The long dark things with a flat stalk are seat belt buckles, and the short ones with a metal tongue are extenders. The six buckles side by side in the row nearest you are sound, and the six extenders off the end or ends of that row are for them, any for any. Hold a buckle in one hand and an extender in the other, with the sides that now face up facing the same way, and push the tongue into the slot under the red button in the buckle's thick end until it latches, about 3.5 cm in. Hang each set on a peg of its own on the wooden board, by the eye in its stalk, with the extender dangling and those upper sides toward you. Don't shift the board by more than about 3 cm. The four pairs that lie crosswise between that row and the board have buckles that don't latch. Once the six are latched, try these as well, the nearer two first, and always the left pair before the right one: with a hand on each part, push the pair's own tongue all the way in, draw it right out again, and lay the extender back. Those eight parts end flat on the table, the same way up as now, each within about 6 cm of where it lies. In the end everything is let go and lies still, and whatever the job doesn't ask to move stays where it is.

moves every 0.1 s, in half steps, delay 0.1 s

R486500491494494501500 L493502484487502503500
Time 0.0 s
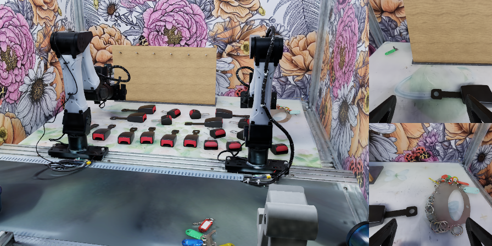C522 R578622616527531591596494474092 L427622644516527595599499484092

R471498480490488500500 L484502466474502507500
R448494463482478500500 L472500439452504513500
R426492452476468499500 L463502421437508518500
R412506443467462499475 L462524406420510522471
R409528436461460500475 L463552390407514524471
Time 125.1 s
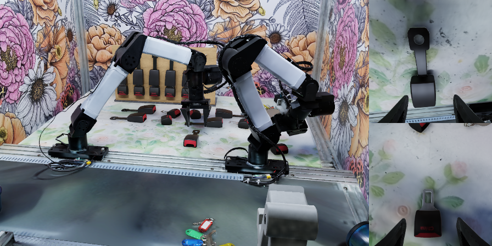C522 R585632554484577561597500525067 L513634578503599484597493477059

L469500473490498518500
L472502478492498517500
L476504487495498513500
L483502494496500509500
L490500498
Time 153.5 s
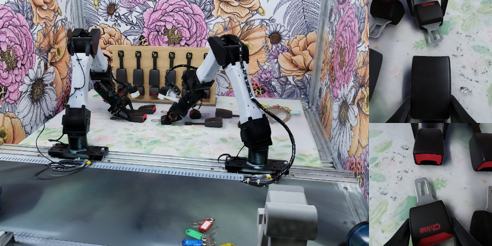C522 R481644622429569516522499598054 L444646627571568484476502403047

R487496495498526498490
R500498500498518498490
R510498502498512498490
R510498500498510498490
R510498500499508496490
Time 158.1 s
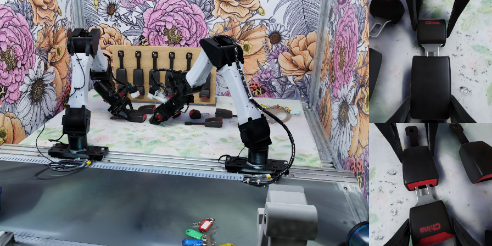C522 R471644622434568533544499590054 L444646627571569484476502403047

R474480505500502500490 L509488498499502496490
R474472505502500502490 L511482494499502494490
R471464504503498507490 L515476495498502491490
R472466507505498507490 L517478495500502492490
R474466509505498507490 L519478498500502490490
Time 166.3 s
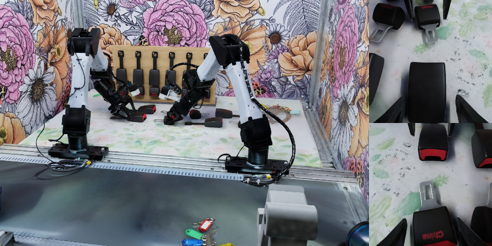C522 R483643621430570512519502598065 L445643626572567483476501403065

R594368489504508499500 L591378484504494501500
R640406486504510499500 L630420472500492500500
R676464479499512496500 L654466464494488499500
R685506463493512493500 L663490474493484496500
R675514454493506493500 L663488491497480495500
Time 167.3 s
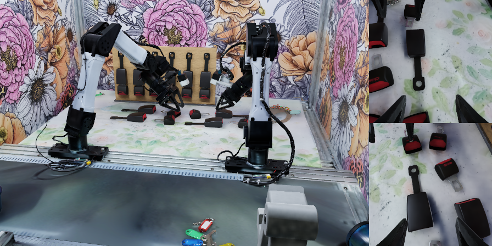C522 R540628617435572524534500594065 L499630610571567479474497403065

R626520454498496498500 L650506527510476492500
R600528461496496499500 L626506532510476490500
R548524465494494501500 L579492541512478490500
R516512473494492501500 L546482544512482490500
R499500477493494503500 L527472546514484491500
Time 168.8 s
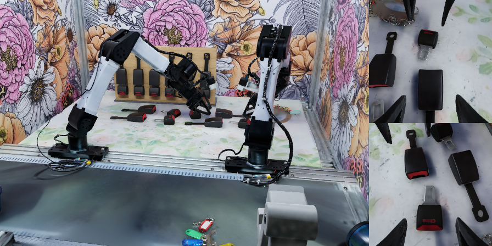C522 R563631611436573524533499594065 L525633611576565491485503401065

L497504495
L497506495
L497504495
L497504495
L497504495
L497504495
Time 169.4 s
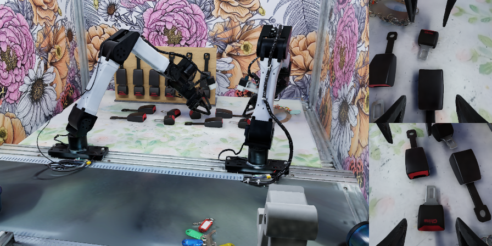C522 R563632610435573523534500594065 L525633611576565491485503401065

L497504495
hold
hold
hold
hold
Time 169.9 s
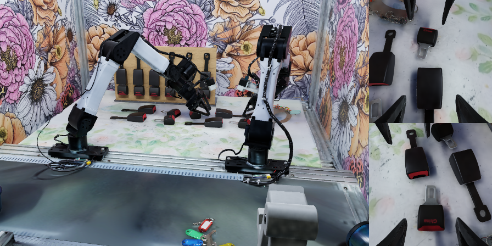C522 R563632610436573524534500594065 L525633611575565490485502401065

R502518500 L502518500
R502534500 L502534500
R502544500 L502544502
R504536503 L502538502
R503536505 L503530505
R503532505 L507520506
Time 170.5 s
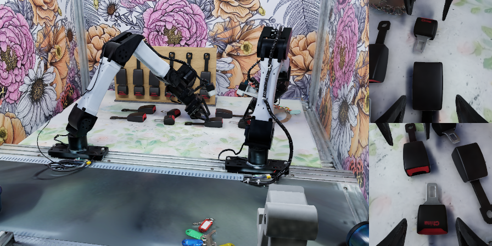C522 R563636610436573524534499594065 L524640610574566489485501401065

R504532503 L507520507
R502532500 L505522505
R502530502 L503522505
R502528502 L503522505
R502528500 L503520505
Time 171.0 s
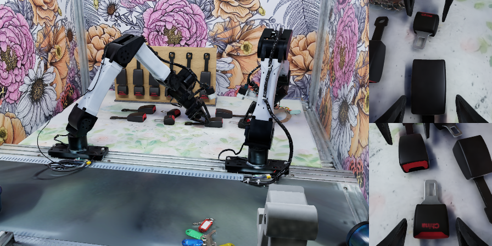C522 R563641610436573524534499594065 L525643611575566490485501401065

R502524500 L503518505
R500520500 L503512505
R500514500 L503506505
R500512498 L502504502
R500512498 L502504502
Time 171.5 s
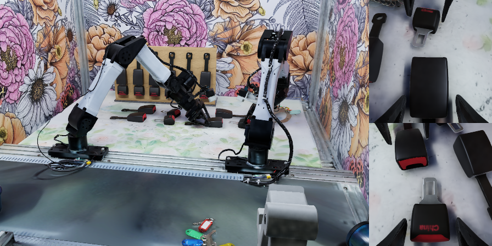C522 R563643610436573525534498594065 L525645611575565490485502401065

R500510498 L500504502
R500510498
R500504498
hold
hold
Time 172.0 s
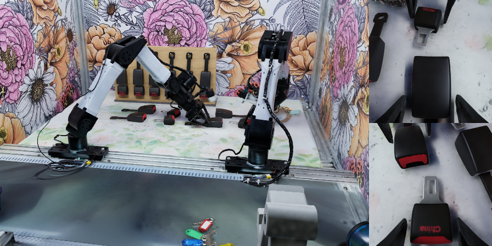C522 R563644610436573524534500594065 L525646611575565491486502401065

hold
R500500500500500500460 L500500498500500500460
R500500500500500500460 L500500498500500500460
R500500500500500500460 L500500498500500500460
R500500500500500500460 L500500498500500500460
R500500500500500500460 L500500498500500500460
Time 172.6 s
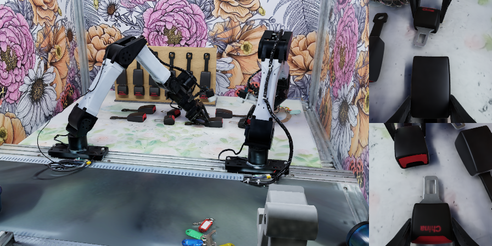C522 R563644610436573524534500594050 L525646611575565490486502401047

L500500498500500500460
R491498496500474500490
R482496490500450500490
R481494492500454500490
R483496484498468498490
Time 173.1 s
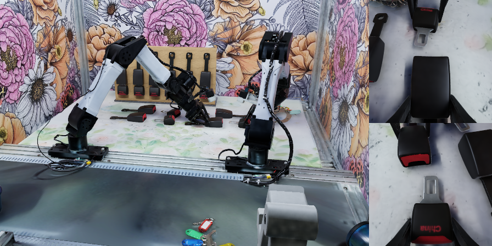C522 R563644611433572518525499597050 L525646611576565490485502401047

R484496478496482497490
R489498483496488497490
R492498488496492497490
R494498491496494497490
R493498493496496497490
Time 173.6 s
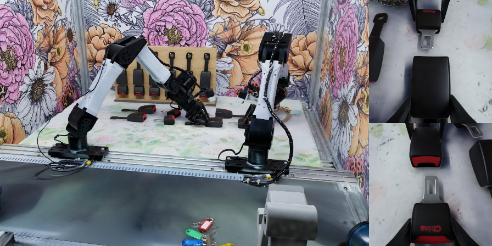C522 R562644610432572512516498599050 L525646611576565490485502401047

R496496497
R500496500
R502496502
R502496502
R501496504
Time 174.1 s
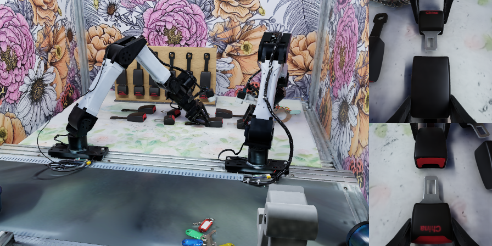C522 R561644609432573510514500599050 L525646611576565490485502401047

R501496504
R501496504
R502496502
R500496502
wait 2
R498496500
R496496499500502498490
R484498501
R473500501
R469504502
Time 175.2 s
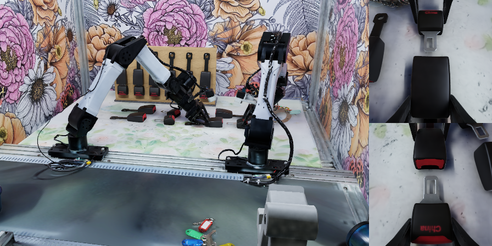C522 R560644609433573509514500599050 L525646611576565490485502401047

R469506504
R473506505
R474504507
R472500507
R470498506
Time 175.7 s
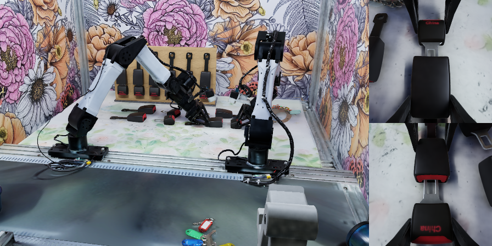C522 R554644609433574509513500599050 L525646611576565490485502401047

R467488503501502504490 L509482498501502496490
R463476503503500507490 L519466496504504493490
R473478503503502507490 L517466495504504493490
R477480501502502509490 L516466499504504493490
R480480500502500511490 L516466499504504493490
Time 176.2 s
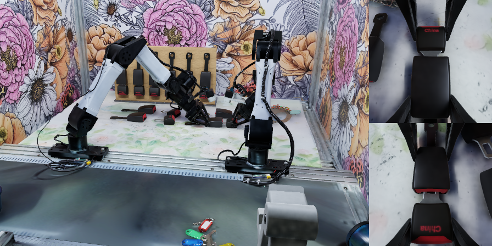C522 R550643610435575508513501599050 L525646611576565490485502401047

R482482498502502511490 L516466499504504493490
R482482500502500511490 L516466499502504492490
R482482498502500511490 L516466499502504492490
R484482501504500511490 L516468499504504493490
R484482501504500511490 L516468499504504493490
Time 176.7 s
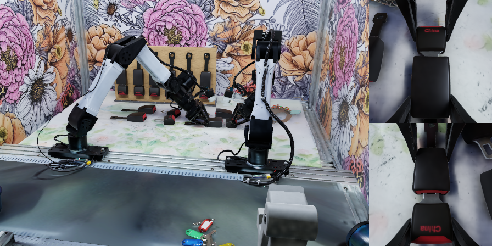C522 R549643610435575508513501599050 L525646611575565490485502401047

R484484501502500511490 L516470501504502491490
R485486501502500511490 L516472501504502491490
R485490501502500511490 L514476501504502491490
R485492501502500511490 L514480501504502493490
R490496500501500506490 L510486502503502495490
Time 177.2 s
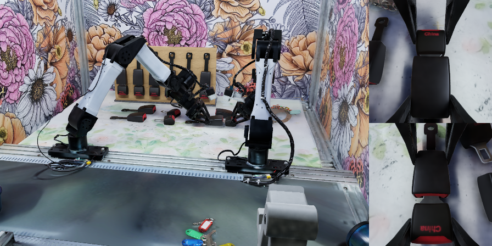C522 R549642610434574509514500599050 L525644611576565489485502401047

R492496500501500506490 L510486502503502495490
R492496500501500506490 L510486502503502495490
R492496500501500506490 L510486502503502495490
R492496500 L510486502503502495490
R492496500 L510488502503502495490
R492496500 L510488502503502495490
R492496500 L510488502503502495490
R492496500 L510488502503502495490
R492496500 L510488502503502495490
R500498500500500502490 L503494505503500496490
R508502500 L499500506502498500490
R516502499500500498490 L493504507500496502490
R522506501501502496490 L488510510499496506490
R531508500500502492490 L482520510498494508490
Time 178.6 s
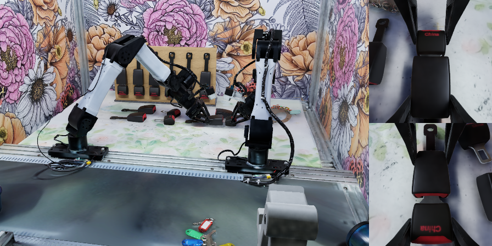C522 R549641610432573510515500599050 L525643611576564490485502401047

R537512499498502487490 L475526511498494512490
R535512499498500487490 L473528511496492511490
R535514499498500487490 L474528509496492511490
R535514499498500487490 L474528509496492511490
R535514499498502487490 L473528511496492511490
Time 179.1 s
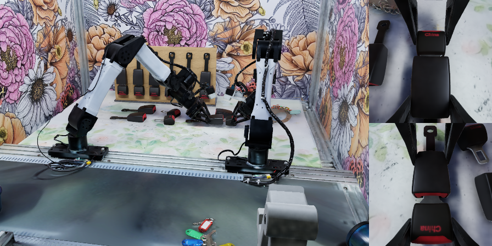C522 R549641610431572510515500599050 L526643611576564490485502401047

R533514499497502485490 L474530509496492511490
R533514499497502485490 L474530509495492513490
R529514498497500487490 L474530507496494511490
R529514500497500487490 L476530505498494512490
R525516499497500487490 L477530503496494511490
R521518498497500487490 L477532503495494513490
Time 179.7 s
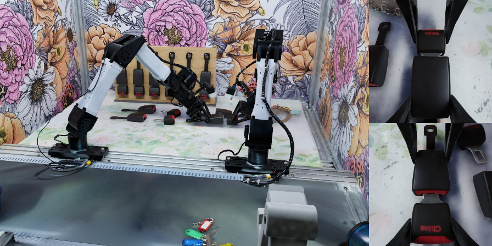C522 R550640610431572511515499599050 L526642611577563490485503401047

R513518498498500489490 L480526500496496511490
R508516500498500491490 L482524500496498509490
R506512501 L486520499496498507490
R504510503 L490516498497500505490
R502506502 L495510497
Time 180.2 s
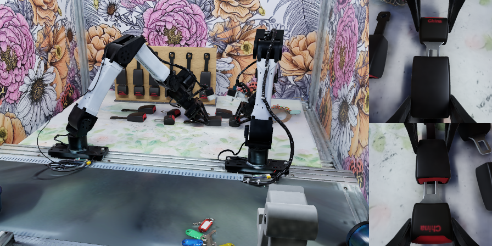C522 R553642610435576509514500599050 L523645612574567491487501401047

R499502504 L498506498
R499500504 L503504496
R497500504 L505502497
L505502497
L505502497
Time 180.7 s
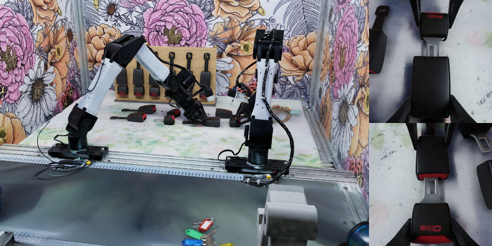C522 R553642610436576509514500599050 L522645612573568491488500401047

L505502497
L505502497
L505502497
L505502497
L505502497
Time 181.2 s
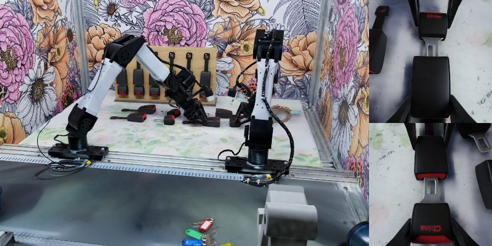C522 R553642610436576510515499599050 L522645612573568491488501401047

L504502499
R524496495499500504490 L511494494501504494490
R545492489500502508490 L520484492502504490490
R562494494500524510490 L518492493502504492490
R567500500500542508490 L515500497502502492490
R539514498499534506490 L513498498501502494490
R515516499500520502490 L509498498
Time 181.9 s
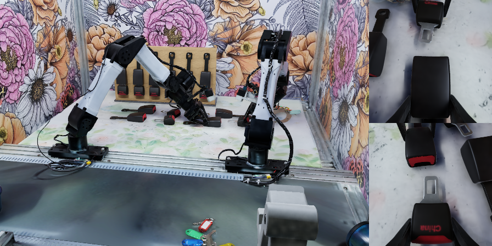C522 R562642610434573518526499597050 L523646612574567491487501401047

R506502509504508499490 L507498497
R505500507503504495490 L507496497
R504500501501502494516 L507496495500502498520
R501500496501500496516 L507496497500500498520
R501500494501500496515 L507496497500500498518
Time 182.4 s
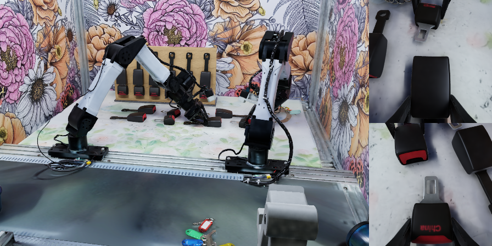C522 R564644611435572524535500594057 L524646612574566491486501401056

R501498494 L507490497
R501496494 L506486499
R502496498 L506486501
R502468498 L504456503
R502442498 L504426503501500496500
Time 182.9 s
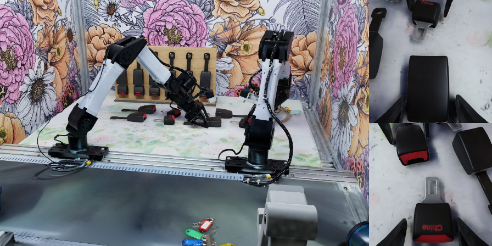C522 R564643610435572525535499594065 L524647612574566490486501401065

R483402505497502495500 L481382512
R464372517497504495500 L462340525501504494500
R414402531495506495500 L417360548502506492500
R377446542490508498500 L371408572501506494500
R355494550486512497500 L335470578498506500500
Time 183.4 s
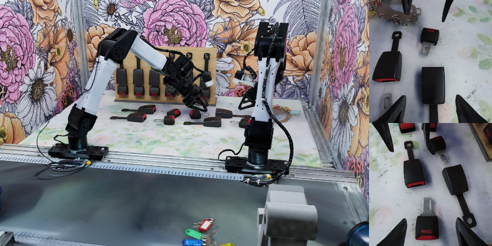C522 R555624614436572528535495594065 L520628616577563490485503401065

R358516565488518498500 L326506570495508503500
R366518575493522494500 L332510553494514501500
R368518585495526495500 L340502545496518499500
R369520593497526493500 L346498546496520497500
R365516603501526494500 L347502550495520495500
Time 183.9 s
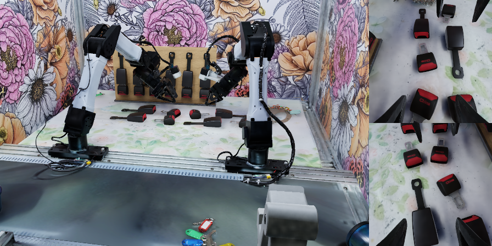C522 R523624621437575522536502593065 L487627637577563492486504401065

R365522603503524495500 L346522544491518496500
R363530602503524495500 L346534536486518497500
R388538589503522495500 L372536519484518497500
R409542577505520495500 L397532505485516495500
R453530558505518495500 L443516478485514495500
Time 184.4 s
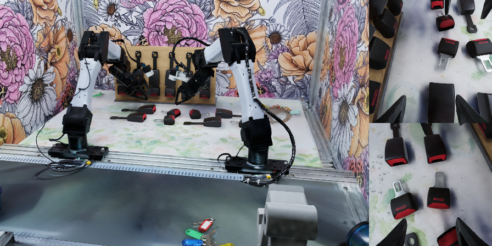C522 R494629634441577524542503591065 L457632655577563491482508402065

R482516547509514498500 L474508468485510493500
R500506541509512498500 L492504468485508495500
R501502537511508498500 L495500473485504495500
R499502535511506498500 L495498476485502495500
R499502535511504498500 L497498477485500495500
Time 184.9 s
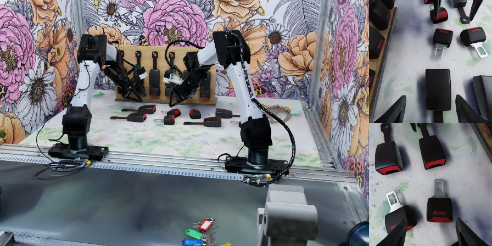C522 R490631637444578526546504589065 L453633654577562486477508403065

R498504528510502500500 L496498481487500495500
R498506518506502499500 L495498485490498498500
R500506508 L494498491492498498500
L497500495
L499500496
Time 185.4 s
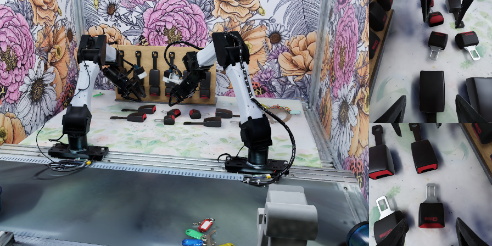C522 R489631640445577531548499588065 L453633652578560483477503403065

hold
hold
hold
R500522498 L500522500
R502538500498496500500 L500538500
R502550498 L500550502
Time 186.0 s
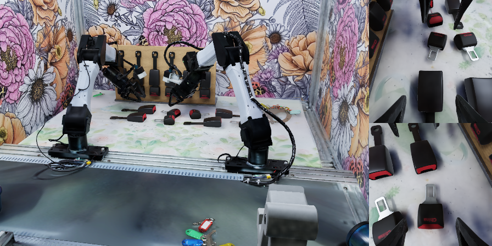C522 R489631641444577531548499588065 L453633651579559483477502403065

R505544495 L499542504
R506538493 L500536508
R505530495 L500528508506500501500
R505530495500494500500 L500528508506500501500
R506534493 L499528506
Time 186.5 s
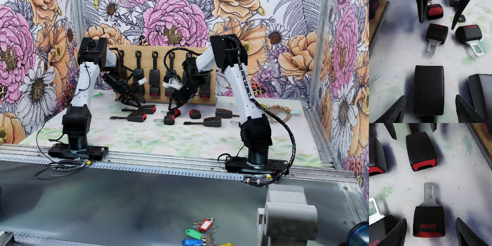C522 R489637642445577531548499588065 L452639651579559482477501403065

R506534491498494500500 L499528506
R506532489 L499528506
R506530489 L499528506
R506526489 L499528506
R506522491 L499526506
